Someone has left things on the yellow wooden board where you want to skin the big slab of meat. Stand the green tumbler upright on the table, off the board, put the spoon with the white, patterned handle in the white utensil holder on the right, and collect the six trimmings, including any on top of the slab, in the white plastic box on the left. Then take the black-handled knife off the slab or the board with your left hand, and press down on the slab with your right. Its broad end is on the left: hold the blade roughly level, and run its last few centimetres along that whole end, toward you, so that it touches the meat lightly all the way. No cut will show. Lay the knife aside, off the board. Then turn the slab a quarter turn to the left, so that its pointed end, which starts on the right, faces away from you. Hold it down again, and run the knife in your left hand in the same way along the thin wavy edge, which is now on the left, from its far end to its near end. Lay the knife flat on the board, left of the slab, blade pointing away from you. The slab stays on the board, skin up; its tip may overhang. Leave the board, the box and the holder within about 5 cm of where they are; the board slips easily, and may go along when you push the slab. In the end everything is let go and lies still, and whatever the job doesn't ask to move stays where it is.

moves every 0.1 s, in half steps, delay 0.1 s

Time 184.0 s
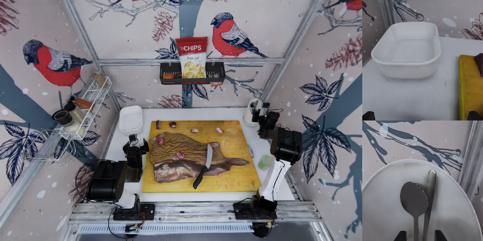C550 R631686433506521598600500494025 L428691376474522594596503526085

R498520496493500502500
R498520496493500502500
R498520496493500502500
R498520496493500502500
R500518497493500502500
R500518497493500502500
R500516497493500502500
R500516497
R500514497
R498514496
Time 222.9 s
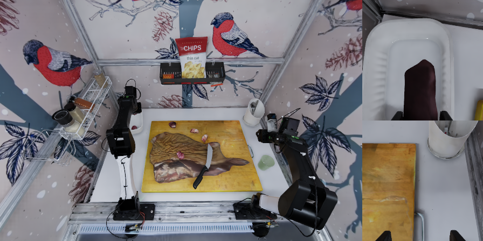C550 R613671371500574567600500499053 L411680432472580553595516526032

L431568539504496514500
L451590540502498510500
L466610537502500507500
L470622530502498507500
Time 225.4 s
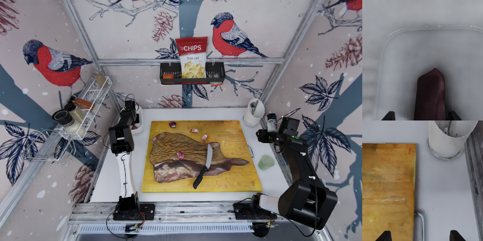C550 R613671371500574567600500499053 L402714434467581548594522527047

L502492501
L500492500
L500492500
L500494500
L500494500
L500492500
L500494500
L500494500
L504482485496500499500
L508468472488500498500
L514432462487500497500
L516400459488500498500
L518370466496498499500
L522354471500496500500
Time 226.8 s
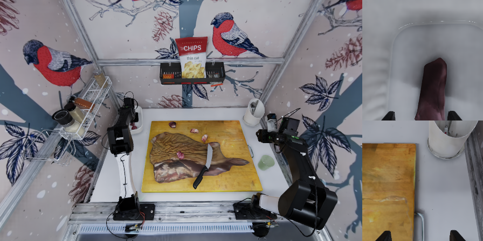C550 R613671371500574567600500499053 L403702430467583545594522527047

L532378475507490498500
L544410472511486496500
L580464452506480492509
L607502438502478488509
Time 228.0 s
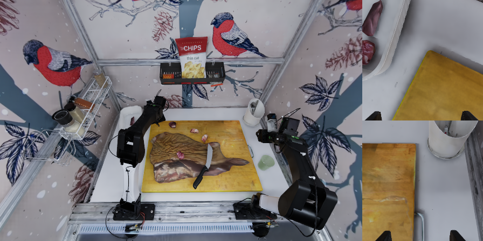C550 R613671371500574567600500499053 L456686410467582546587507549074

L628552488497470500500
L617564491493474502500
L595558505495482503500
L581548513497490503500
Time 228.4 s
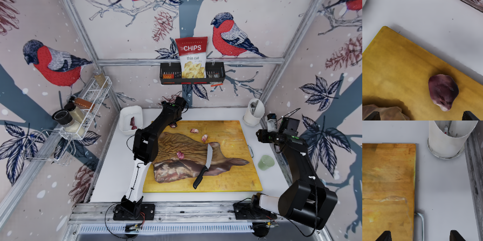C550 R613671371500574567600500499053 L481689414469582549583499556075

L540540502495494506500
L511538491492494509500
L490542478487494512500
L487540481490496512500
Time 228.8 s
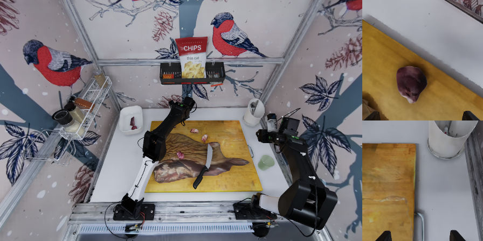C550 R613671371500574567600500499053 L488689416470581551583495556075

L490540484490496512500
L492540485490496512500
L493528489492498509500
L494524492495498506500
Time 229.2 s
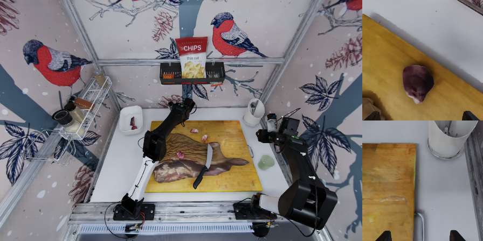C550 R613671371500574567600500499053 L486692415466581548582500558075

L497514495
L498508496
hold
hold
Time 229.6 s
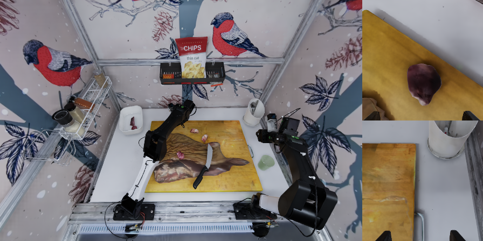C550 R613671371500574567600500499053 L485694414464581546581502558075

L504496501
L506494502
L505494504
L503494503
L504494501
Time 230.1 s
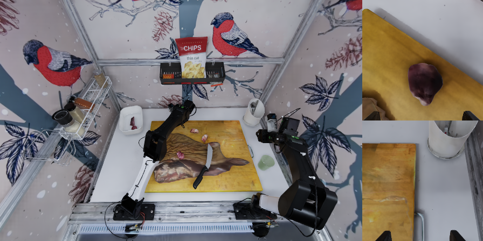C550 R613671371500574567600500499053 L485694414464581546581502558075

L503494500
L503494500
L501494498
L500494500
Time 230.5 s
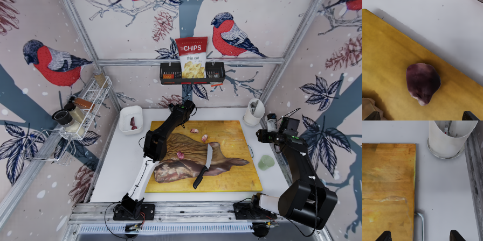C550 R613671371500574567600500499053 L486694414465581546581502558075

L500494500
L496510505498506499500
L493526512498510499500
L488546521498516499500
L490550531503520497500
L488546542505516494500
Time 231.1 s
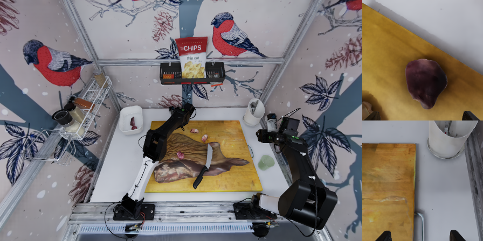C550 R613671371500574567600500499053 L485702414464582545583506555075

L489538548509512492500
L494530547511508491500
L496540536505506494500
L499532523501506496500
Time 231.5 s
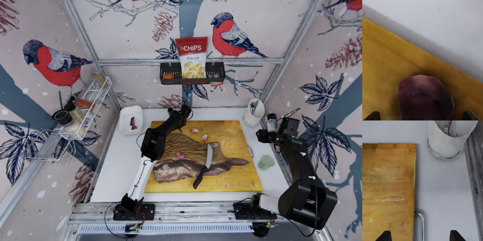C550 R613671371500574567600500499054 L482708419468581550586503552075

L500532516498504496500
L498532509494504498495
L496532505493504499495
L495532503493504499490
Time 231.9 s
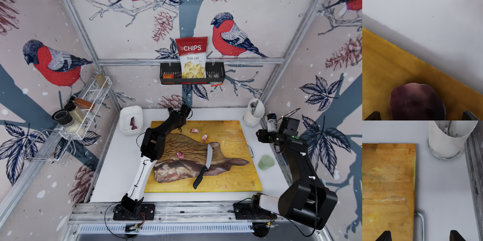C550 R613671371500574567600500499054 L483708421469580551586501551072

L495532503493504499490
L495522503493504499490
L495514503493502499490
L495514503493502499490
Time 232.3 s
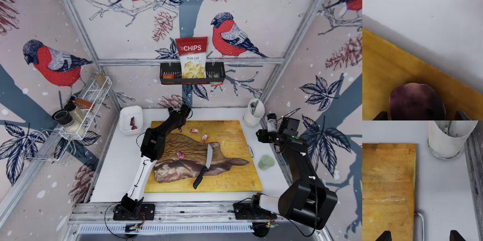C550 R613671371500574567600500499054 L483708421469580551586501551057

L495516503493502499490
L494524500493502499490
L493526499493502499490
L494526500493502499490
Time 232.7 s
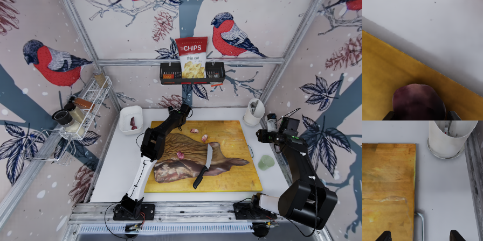C550 R613671371500574567600500499054 L483706421469580552586500551043

L496526499493502499490
L496524499493502499490
L497528497493502499490
L495530496493502499490
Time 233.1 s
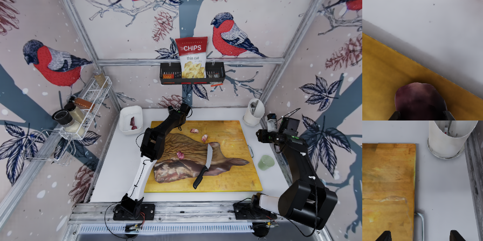C550 R613671371500574567600500499054 L483706422470580552587500550035

L497528495493500499490
L495528496493500502490
L494528495493500502490
L495534493493500502490
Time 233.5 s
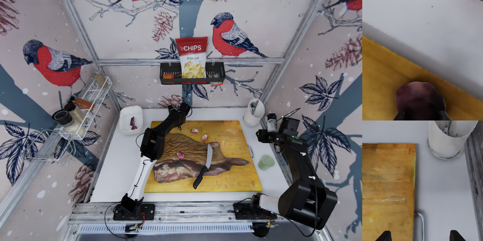C550 R613671371500574567600500499054 L483704422470580553587499550025

L495536491492500501490
L495536491492500501490
L496538489492500501491
L499538489492500501493
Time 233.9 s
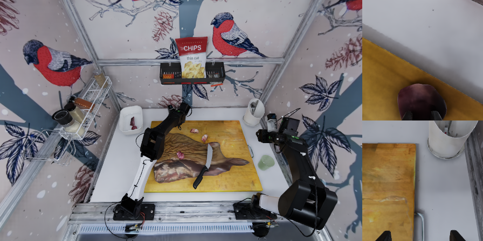C550 R613671371500574567600500499054 L482704423469579553586500550013

L500538487490500499494
L503538487490502499495
L506540487490502499495
L507540485490502499500
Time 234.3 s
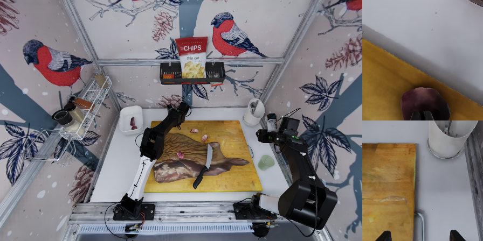C550 R613671371500574567600500499054 L481704423469579553586500551000

L509538484490502499500
L509538484490502499500
L500500500500500500500
L500500500500500500505
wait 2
L501504498
L504494495500498500514
L506484492502496501510
L510476485502492504525
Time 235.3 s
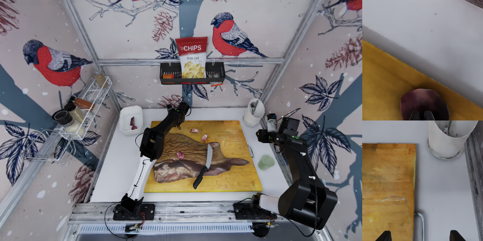C550 R613671371500574567600500499054 L481704424469579553586499551011

L515466476504488508518
L517462470505484509535
L523458470508486509525
L520458473511488509513
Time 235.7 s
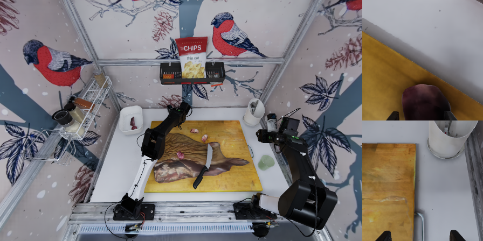C550 R613671371500574567600500499054 L483704421466580550584502554052

L514454480514488509522
L507452488515486507522
L506452490515486507512
L506452492515488507500
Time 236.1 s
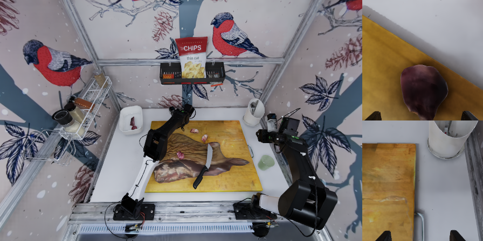C550 R613671371500574567600500499054 L485704418463579549582503557074

L509454489515490507511
L510454488515490507511
L508456491515492507506
L505456497515494507500
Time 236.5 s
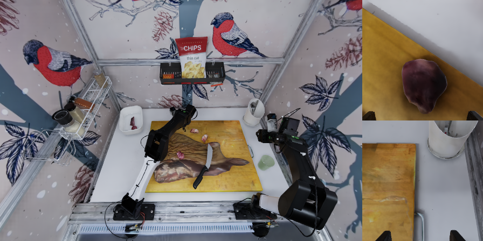C550 R613671371500574567600500499054 L487703416461578548581503559084

L503456500515494507500
L499456502513494506500
L499456502513494506500
L502458501513496506500
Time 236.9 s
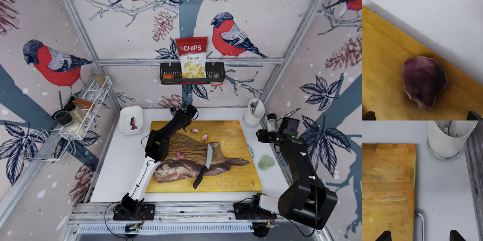C550 R613671371500574567600500499054 L487703416460578549580504560084

L502462501512496505500
L502468501510498503500
L499470502507498501500
L497474503
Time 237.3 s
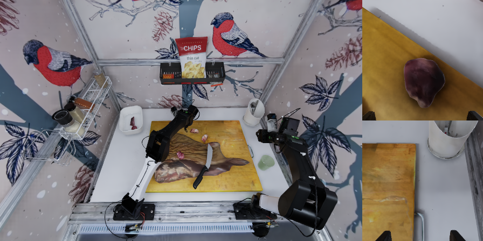C550 R613671371500574567600500499054 L487701416457575551579504561084

L497478503
L500480503
L500482503
L500486503
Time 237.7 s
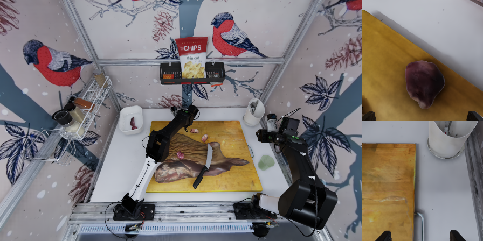C550 R613671371500574567600500499054 L487699416457574551579503561084

L500490500
hold
hold
L500508500
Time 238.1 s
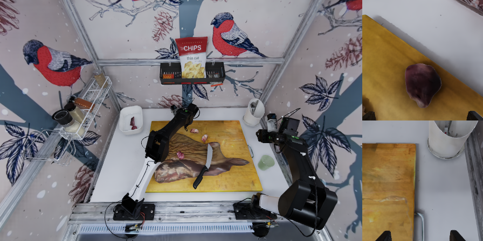C550 R613671371500574567600500499054 L487696416458574553579501561084

L500512497
L501512498
L501512498
L501512498
L501512498
L501512498
L499524510498502499500
L500536521
L500550531
L498564537500504500500
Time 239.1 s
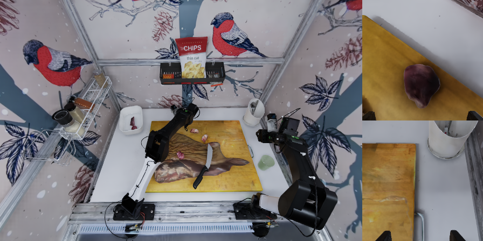C550 R613671371500574567600500499054 L488697417458573553579501561084

L490570536
L486568535
L488564529
L489564525
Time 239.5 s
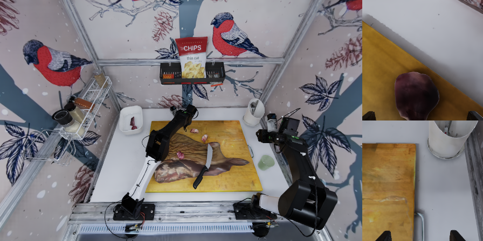C550 R613671371500574567600500499054 L486703421458573554579500561084

L490564515494502500500
L489564509493500502500
L492554506493500502500
L495540506
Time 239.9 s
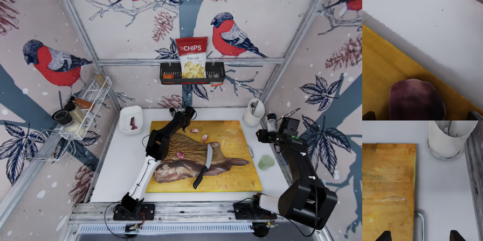C550 R613671371500574567600500499054 L484710423457573553579502561084

L498530506
L498530506
L498528506496502499495
L498526506496502499495
L497526503494502500492
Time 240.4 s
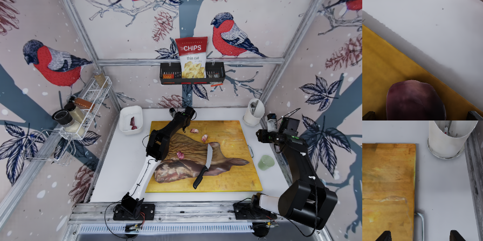C550 R613671371500574567600500499054 L484710423458573554579501561080

L496526499494502500492
L497526497494502500492
L497526495494502500492
L497516495494500500492
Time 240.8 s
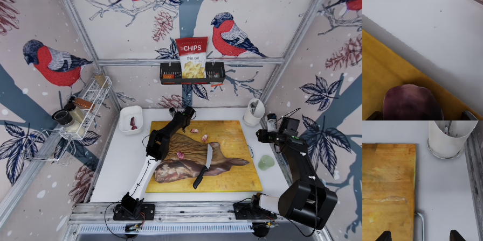C550 R613671371500574567600500499054 L484710424458573554579501561069

L498506493494500500492
L499506492493500499492
L499506492493500499492
L499506492494500500492
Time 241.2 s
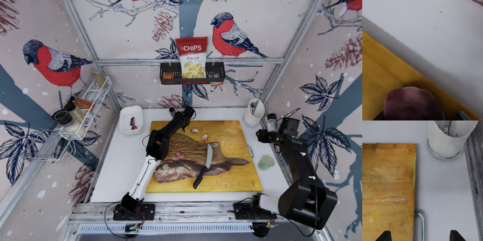C550 R613671371500574567600500499054 L484710425458573554579501561060

L501506490494500500492
L499506492494500500492
L501506490494500500492
L499506492494500500492
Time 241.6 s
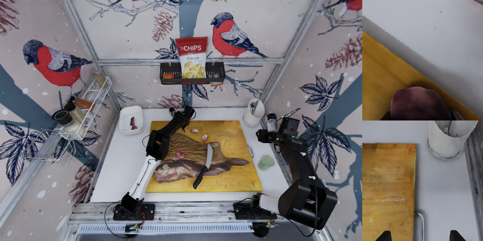C550 R613671371500574567600500499054 L484710425458573554579501561048

L499506492496500502492
L501506493496500502492
L500506494497500500492
L500504494497500500495
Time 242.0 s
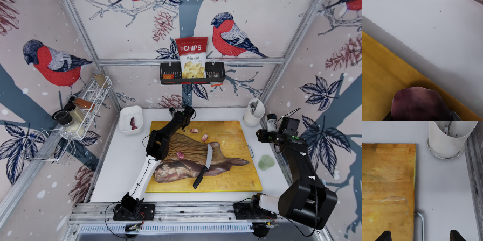C550 R613671371500574567600500499054 L484710425458574553579501561045

L500504494497500500506
L500504494
L500504494
L500504494
L500504494
L500504494
L500504494
L499486483495500503500
L498468472492498506500
L500432463495498503500
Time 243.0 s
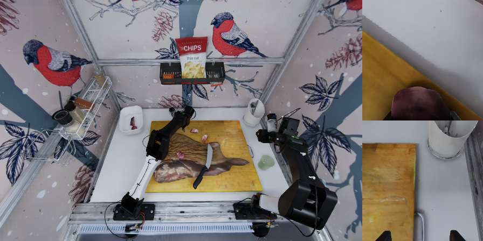C550 R613671371500574567600500499054 L483710424458574552579502562045

L504396464500500500500
L497376482508502494500
L485356503516502484500
L443352528529498478500
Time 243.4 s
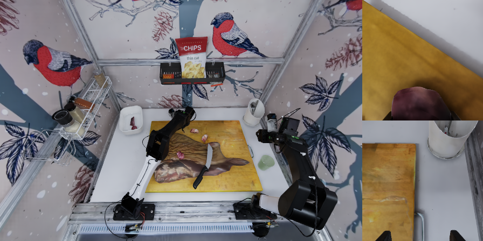C550 R613671371500574567600500499054 L482707415456580542579512560045

L407354542538496474500
L361370553541492477500
L346378572545490478500
L350388583545492480500
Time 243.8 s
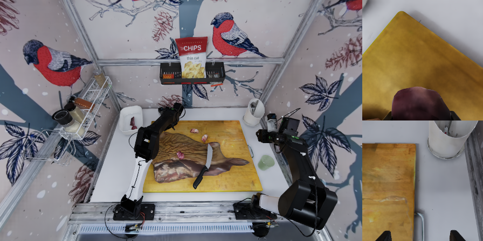C550 R613671371500574567600500499054 L460701412460584537575507566045

L356392588545494483500
L360396592543494486500
L357394592542494488500
L356388603543494492500
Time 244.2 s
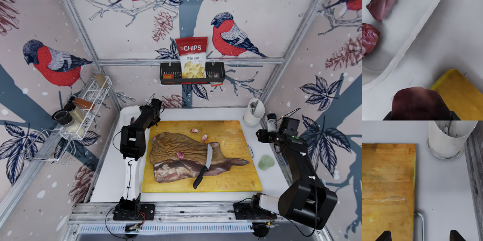C550 R613671371500574567600500499054 L435700417464587535568499573045

L354388618548494496500
L354402633553492503500
L359414637557492506500
L383436624558494509500
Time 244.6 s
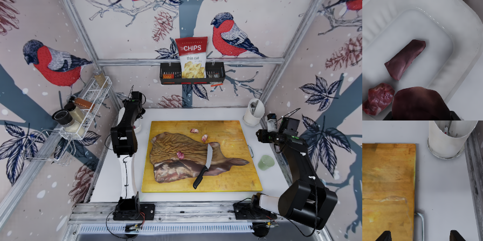C550 R613671371500574567600500499054 L411694431466583544561484577045

L403446609556494511500
L436472582542496512500
L458492569532498511500
L473494561527500512500
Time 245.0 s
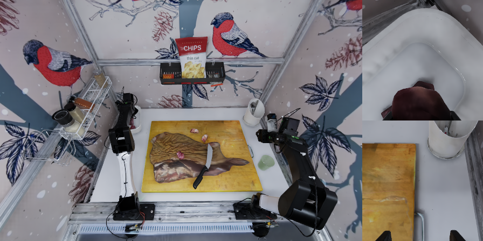C550 R613671371500574567600500499054 L400704437465581546558480579045

L477490559527500512500
L477478559531500513500
L475468560534500516500
L476468550530500514516
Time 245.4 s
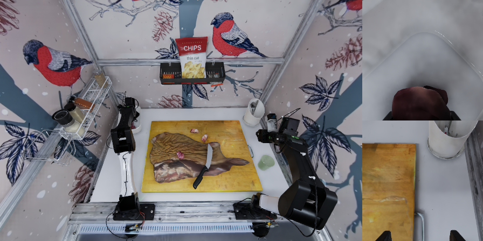C550 R613671371500574567600500499054 L400712438465582546558480579045

L479472537522500511516
L483466533519500511510
L483460533519500511500
L483460533519500511500
